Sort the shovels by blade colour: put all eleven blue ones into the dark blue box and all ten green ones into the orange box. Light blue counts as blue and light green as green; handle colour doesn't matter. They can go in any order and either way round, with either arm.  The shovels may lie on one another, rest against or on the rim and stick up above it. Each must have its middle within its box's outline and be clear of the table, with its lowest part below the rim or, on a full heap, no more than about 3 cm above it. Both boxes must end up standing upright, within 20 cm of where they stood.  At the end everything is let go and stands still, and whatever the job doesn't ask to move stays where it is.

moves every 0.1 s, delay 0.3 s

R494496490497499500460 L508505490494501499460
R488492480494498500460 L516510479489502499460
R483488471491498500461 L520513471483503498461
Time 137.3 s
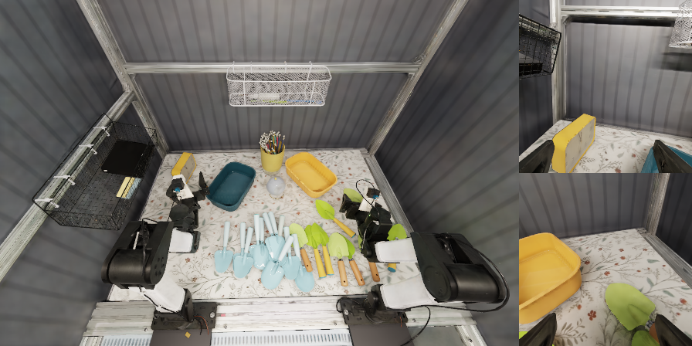C551 R600674358512525596599508485093 L433648367481482596598492518093

R481492467487497501483 L521514470479503497482
R482507464480498501491 L518522473474502497491
R484518462475499500500 L516533474469501498500
R484518462473498500500 L514543475465501499500
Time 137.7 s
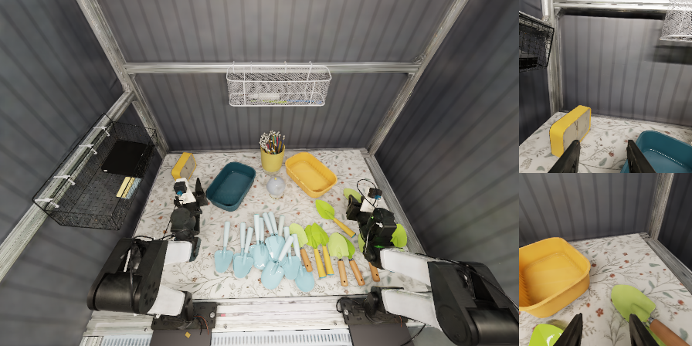C551 R596666353509523597599508489041 L438647360485489598599492514041

R485514462473498499500 L513544475464501499500
R486512461473499499500 L513537476465501499500
R485513459473498498500 L513530475467501499500
R487514457473498498500 L511528473468501500500
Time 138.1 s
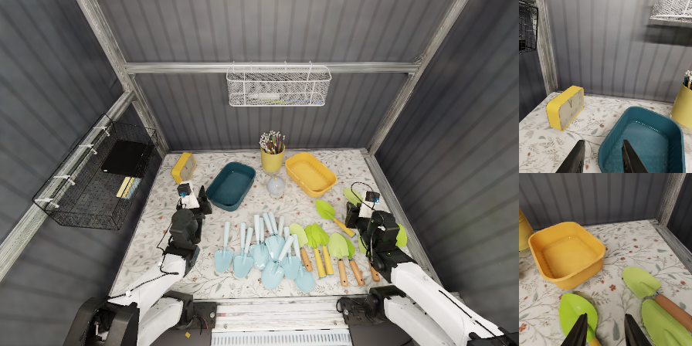C551 R589665343504538593599507493037 L445650352489510599599493511036

R489512456474499497500 L510527471468501500500
R489510456475499497500 L510525469469501501500
R489508456476499496500 L510522468470501500500
R491507457477500496500 L511520467471501501500
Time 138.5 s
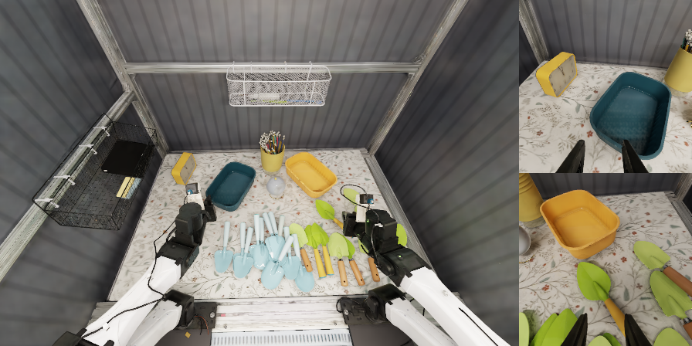C551 R581665333498557582600506498037 L451656345494538592599494509036

R492506457477501496500 L511520467471501501500
R492506458479501495500 L513520466471502501500
R493506458479501495500 L513518465471502500500
R493505458481501495500 L514517462471502500500
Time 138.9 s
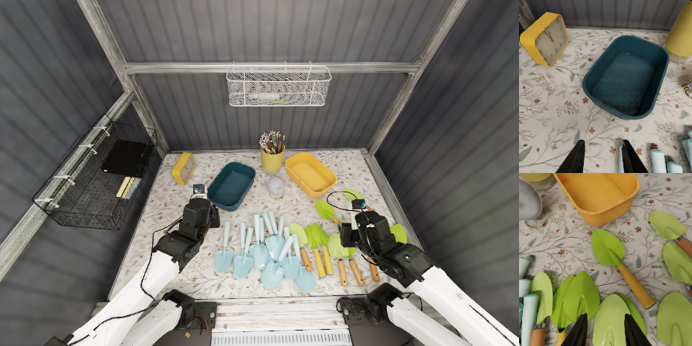C551 R574666322493573569600505504037 L455660338497561579600497506036

R494503460483502495500 L516516461472502500500
R495505464486503495500 L515518462474502500500
R498506470489504495500 L512519465477501501500
R500506476492505496500 L509517470481500501500
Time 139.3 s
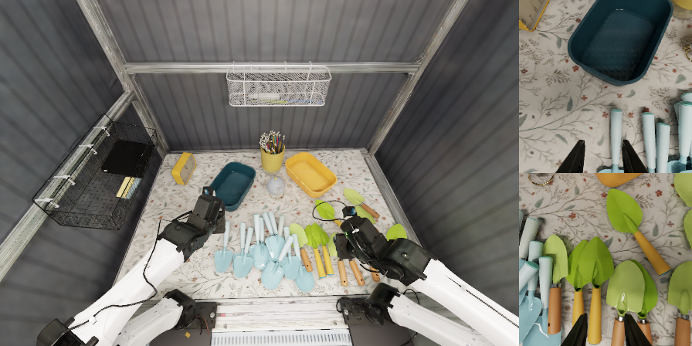C551 R567668310492585552599504509037 L461665329499580560600499503036

R503502485495505497500 L506510479487499500500
R504503493498505497500 L503507488492498500500
R505504499499504497500 L502506494495498500500
R504506500500502497500 L502507496496499500500
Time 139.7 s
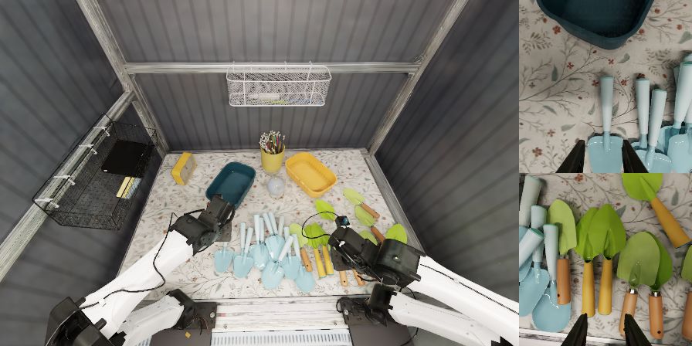C551 R563671300493591541599503511037 L466671321499591542600501499036

R504508500 L502509497496499500500
R505509500 L501509498497499499500
R504509500499501497500 L501511497497500500500
R503509501 L500512497496500500500
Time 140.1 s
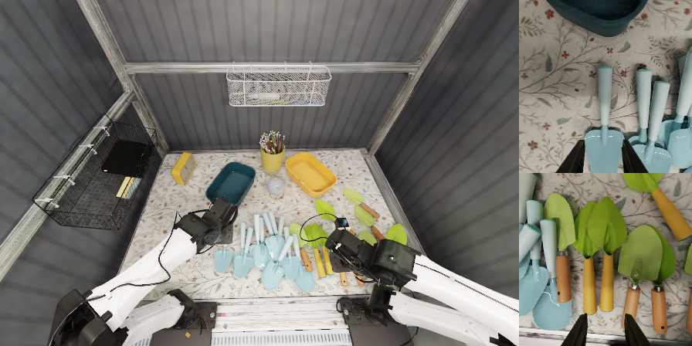C551 R563672299494592539600503508037 L466674319499593537600501500036

R503508501 L500510497497500500500
R504506500 L500507497
R504504499 L499504496
R505502499 L499503496
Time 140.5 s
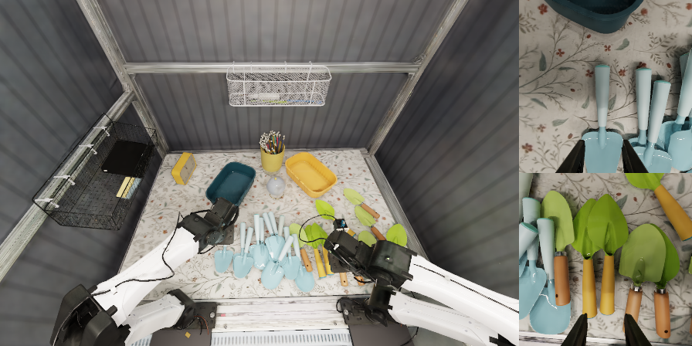C551 R563675300495592539600502508037 L467676319500593536600500500036

R505502498 L498503496
R505502498 L498503496
R505502498 L498503496
R505501499 L498502497
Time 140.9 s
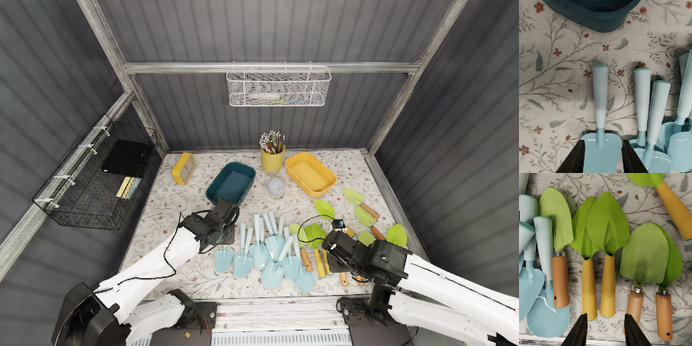C551 R562676300495592539600502508037 L468677319500593536600500499036

R505501499 L498501497
R504501499 L498501498
R503500500 L499501498
hold
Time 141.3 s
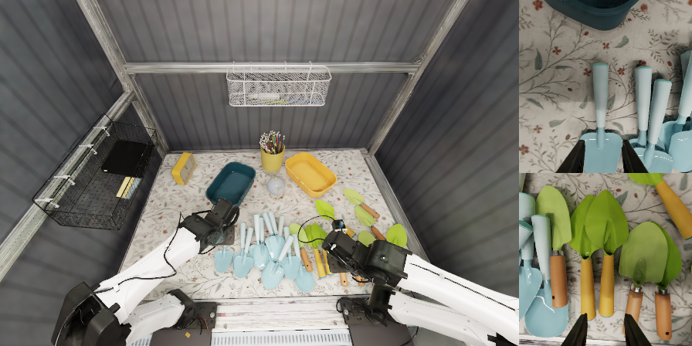C551 R563676299496592538600501508037 L468677319500594535600500499036

hold
hold
hold
hold
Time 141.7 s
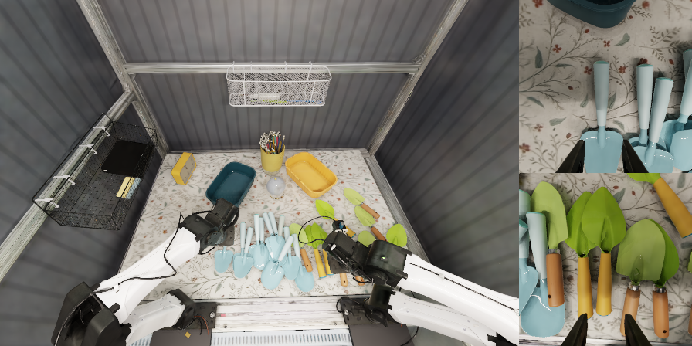C551 R564677299498593537600499508037 L467678318500594534600500499036

R499511502 L499511504
R499524503500501501500 L498523509502500500500
R498534504500502501500 L498532513503500500500
R495533506500502502500 L499530518506501499500
R490522508501501503500 L503518520507502498500
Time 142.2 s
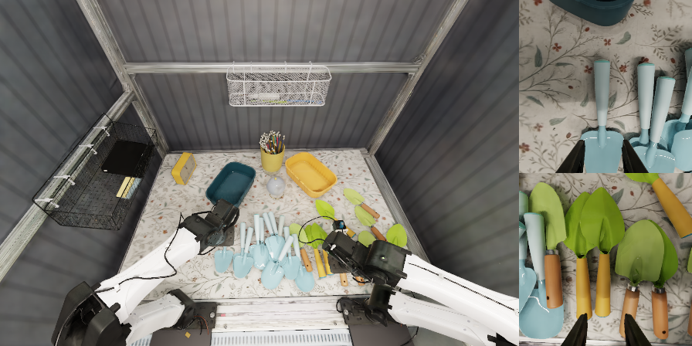C551 R564678299499593538600499507037 L467680318499594533600501500036

R489518509502501504500 L505512520508502498500
R489516508502500504500 L505510519507501498500
R492516507501500504500 L503511515506501499500
R493513506501500503500 L501510513505501499500
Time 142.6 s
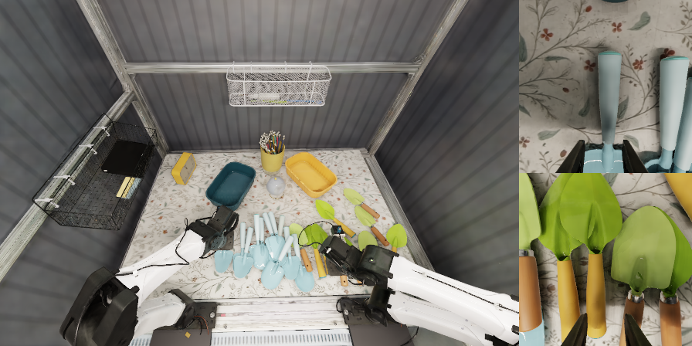C551 R566688299501593536600497504037 L465690319498594533600502500036

R492509505501499503500 L501506512505501499500
R492509503501499503500 L501504512504500499500
R493509503500499503500 L502505511504501499500
R494510503 L501506510503501500500
